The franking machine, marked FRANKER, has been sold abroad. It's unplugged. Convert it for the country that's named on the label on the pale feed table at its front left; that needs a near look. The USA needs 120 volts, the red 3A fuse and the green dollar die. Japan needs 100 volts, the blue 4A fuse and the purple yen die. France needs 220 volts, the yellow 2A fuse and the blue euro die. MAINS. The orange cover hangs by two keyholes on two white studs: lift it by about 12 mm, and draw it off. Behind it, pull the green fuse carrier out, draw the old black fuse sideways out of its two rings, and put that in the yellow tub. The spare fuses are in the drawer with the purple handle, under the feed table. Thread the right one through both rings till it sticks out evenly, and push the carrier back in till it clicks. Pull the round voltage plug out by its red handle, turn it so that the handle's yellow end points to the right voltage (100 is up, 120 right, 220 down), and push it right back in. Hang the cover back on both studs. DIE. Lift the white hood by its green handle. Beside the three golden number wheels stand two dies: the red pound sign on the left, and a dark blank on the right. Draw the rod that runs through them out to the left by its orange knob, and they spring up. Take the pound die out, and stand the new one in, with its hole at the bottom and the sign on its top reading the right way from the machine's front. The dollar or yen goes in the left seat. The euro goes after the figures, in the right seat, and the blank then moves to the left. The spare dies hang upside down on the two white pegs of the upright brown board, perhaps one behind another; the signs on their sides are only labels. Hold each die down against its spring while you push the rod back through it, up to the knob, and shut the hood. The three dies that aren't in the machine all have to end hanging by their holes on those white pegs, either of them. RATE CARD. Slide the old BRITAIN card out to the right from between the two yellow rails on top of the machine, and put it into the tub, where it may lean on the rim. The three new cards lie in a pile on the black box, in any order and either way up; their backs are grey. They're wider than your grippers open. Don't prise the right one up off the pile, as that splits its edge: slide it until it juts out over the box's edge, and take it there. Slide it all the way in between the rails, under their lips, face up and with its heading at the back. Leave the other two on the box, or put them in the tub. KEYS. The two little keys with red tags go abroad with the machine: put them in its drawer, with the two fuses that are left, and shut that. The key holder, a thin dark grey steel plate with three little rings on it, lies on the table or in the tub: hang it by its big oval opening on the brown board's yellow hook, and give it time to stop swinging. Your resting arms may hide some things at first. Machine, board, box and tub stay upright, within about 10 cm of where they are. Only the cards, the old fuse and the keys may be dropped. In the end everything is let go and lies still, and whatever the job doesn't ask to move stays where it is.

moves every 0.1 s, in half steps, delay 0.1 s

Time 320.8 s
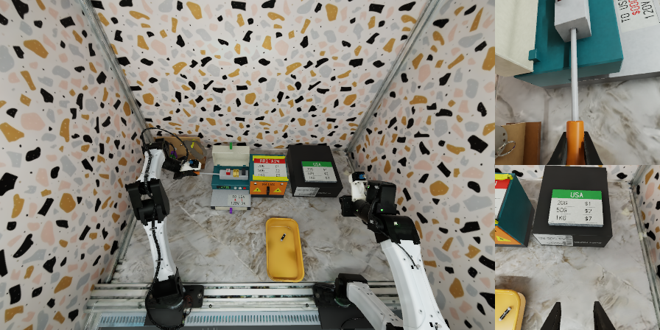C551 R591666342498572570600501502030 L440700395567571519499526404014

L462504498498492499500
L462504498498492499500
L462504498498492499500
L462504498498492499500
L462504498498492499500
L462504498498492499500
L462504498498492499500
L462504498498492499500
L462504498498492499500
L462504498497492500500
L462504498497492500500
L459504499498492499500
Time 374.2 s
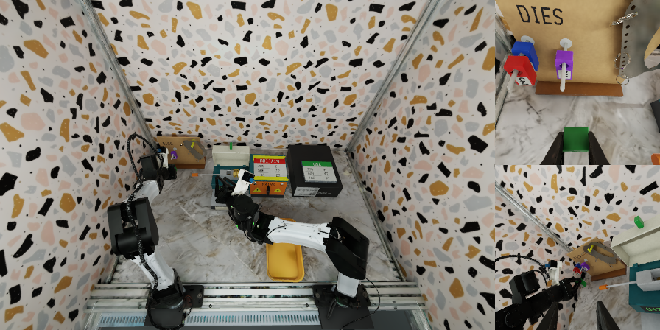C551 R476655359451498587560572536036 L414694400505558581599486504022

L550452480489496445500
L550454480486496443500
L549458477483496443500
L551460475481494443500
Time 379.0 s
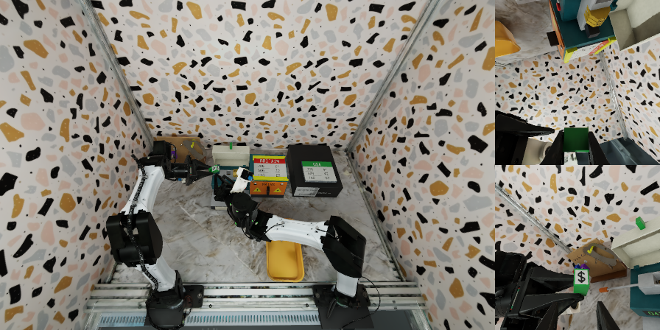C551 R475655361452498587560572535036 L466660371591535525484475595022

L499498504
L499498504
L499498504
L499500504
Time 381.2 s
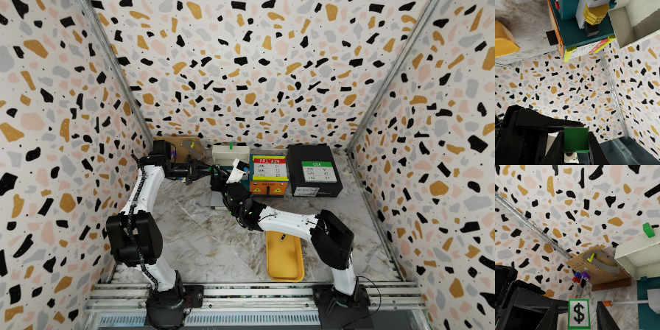C551 R472655371453497588560572535036 L466659371591535525484474595022

L499504502
hold
R500500500500500503494
R500500500500500503494
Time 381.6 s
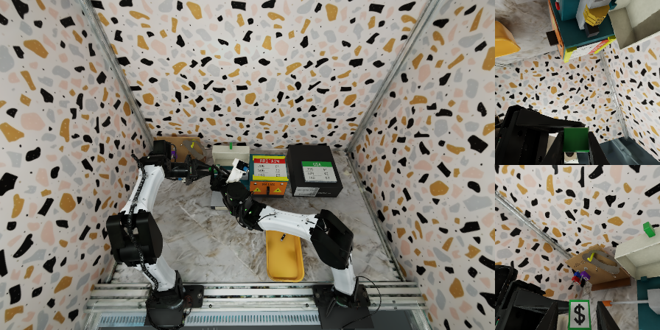C551 R471655371453497588560572535035 L466659372591535525484474595022

R502500501500500503488
R502500501499500502488
R500500500499500502488
R500500500500500503489
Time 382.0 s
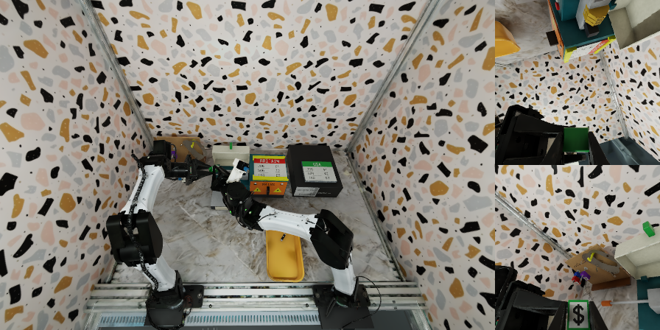C551 R472655371453497588560573534020 L466659372591535525484474595022

R498498499502500501490
R498498499502500501494
R498498499502500501494
R498498499502500501494
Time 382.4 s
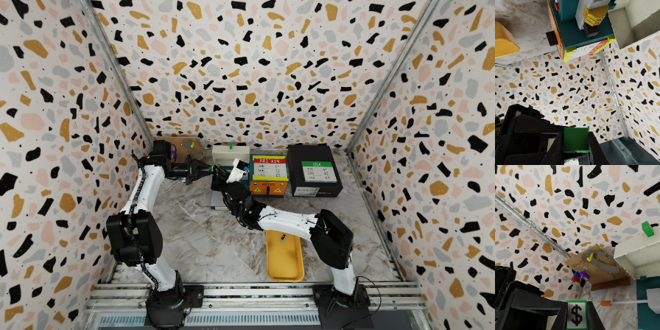C551 R472655371453497588560573534018 L466659372591535525484474595022

R500498497502500501504
hold
hold
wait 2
L501500498498500499520
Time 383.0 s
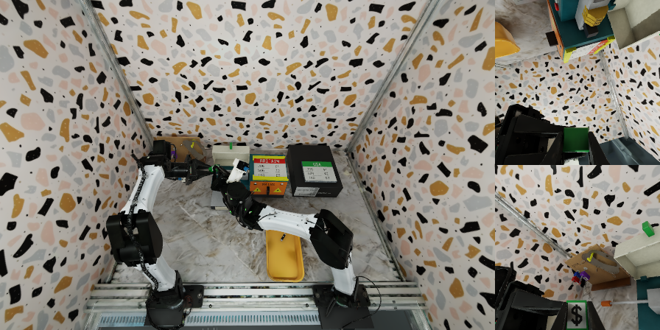C551 R472655371453497588559573534018 L466659372590535525484474595022

L501500498498500499520
L501500498498500499514
R502506501
R502508501
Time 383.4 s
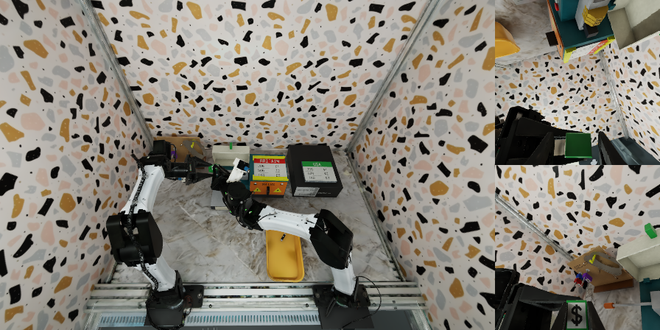C551 R472654371453495588558574535018 L466659372590535525484474595041

R500508500
R500508500 L482494493
R500508500 L465488488
R502506501 L442480484504502501500
R500508500 L425470482511504502500
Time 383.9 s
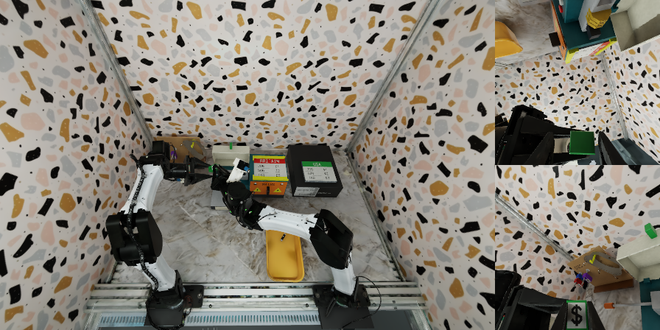C551 R472654371453495588558574535018 L464660371590536524484475596041

R511508478 L445480484525512508500
R523508456 L469494486532518512500
R525508469498504490500 L491506492541524514500
R519474485501506493500 L496512502545526518500
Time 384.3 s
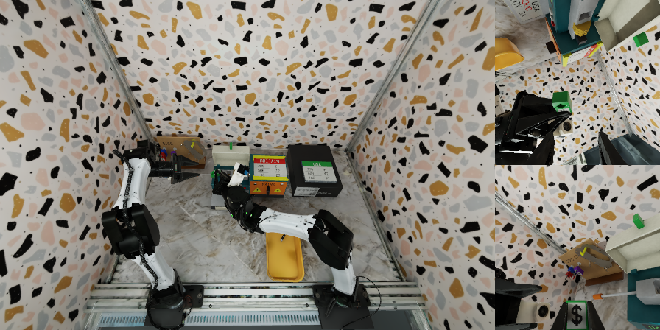C551 R473663369453502588563571532018 L454658371589537527488464592041

R517456517503510484500 L492512509551524521500
R520466538500516473500 L489514512554524523500
R516476549498518463500 L488516514554524526500
R520498562496520456500 L486516517554524526500
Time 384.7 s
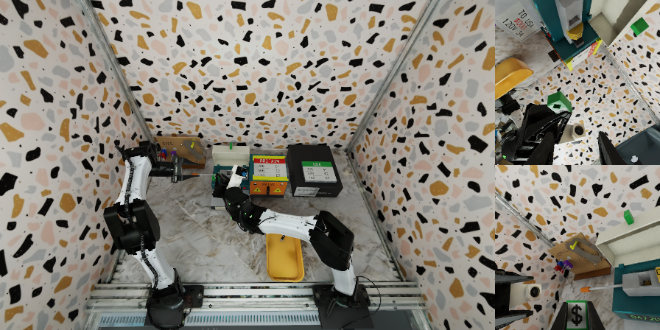C551 R473663370456508590571564529018 L453660372589539525502444583041

R522534567491522447500 L484518518553524528500
R520560565486522440500 L484520518553524528500
R520564562485522439500 L484520518553526528500
R521552561488522441500 L484520518554526526500
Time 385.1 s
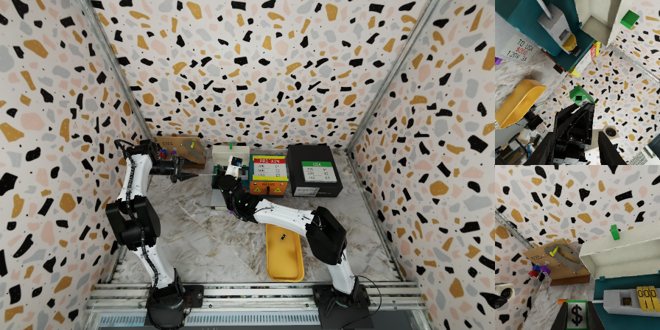C551 R474667380468519593586547520018 L452663374587542524517427566041

R525544559489522443500 L484520518554528526500
R530542560489524443500 L484520518553528528500
R532542560488524441500 L483518520554528529500
R534542556489524443500 L483518517551528526500
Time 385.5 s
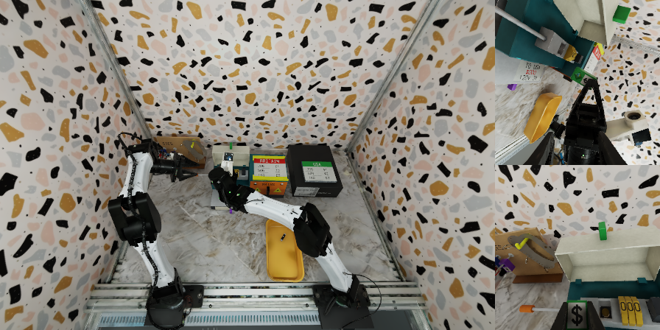C551 R475674389483530594597524510018 L451666377586546524532416544041

R532532539490518454500 L485514511540522521500
R531520519494514468500 L487514512540522521500
R527506505496510480500 L487516512544524523500
R521494503498508490500 L488512511535518517500
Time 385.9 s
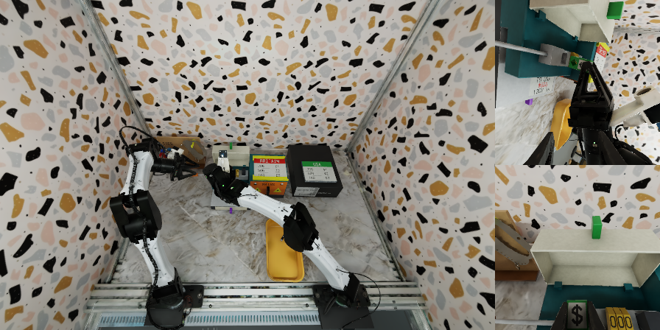C551 R476681395495537593600504504018 L449669379584549524544413523041

R516492506500506497500 L489508509525512514500
R515500508498506499500 L491502508515508510500
R512508508496506499500 L492502506510504506500
R512514508494506500500 L492500506508504507500
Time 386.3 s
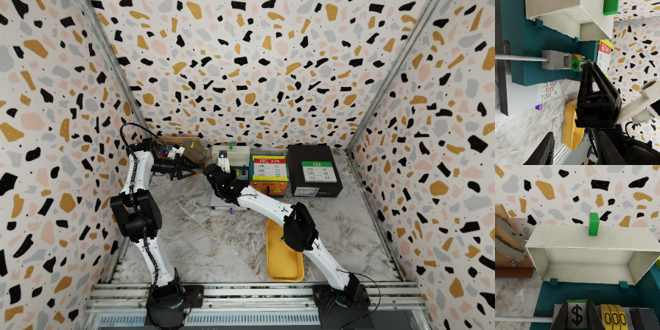C551 R477682394497538592600501503018 L449670379583550524548413512041

R512516511494506500500 L493500505506502505500
R513516509493506502500 L495500503505502504500
R511512509495506503500
R508510509495504506500
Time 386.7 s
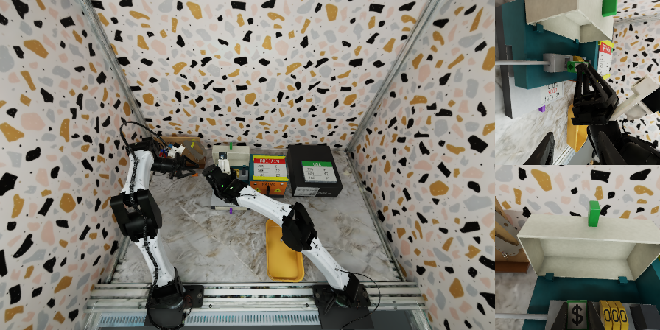C551 R478686395498541591600498502018 L449670380583551524550414509041

R506504508498504506500
R506498508498504506500
R506496508499504504500
R506496508499504504500
